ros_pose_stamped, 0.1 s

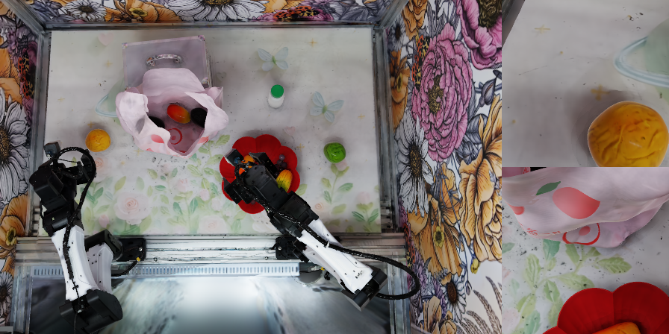R 215 -97 270, 54 50 -67, 68 -73 0, 93. L 271 394 164, 80 15 -59, 18 -98 0, 94. Camera 36 -125 1410, 16 0 -99, -1 -100 0
right_pose: {position: {x: 0.2148, y: -0.0972, z: 0.2696}, orientation: {x: -0.852, y: -0.335, z: -0.377, w: 0.145}}
right_gripper: {position: 0.0926}
left_pose: {position: {x: 0.2706, y: 0.3936, z: 0.1644}, orientation: {x: -0.887, y: -0.082, z: -0.452, w: 0.043}}
left_gripper: {position: 0.0937}

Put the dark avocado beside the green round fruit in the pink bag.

finished: true
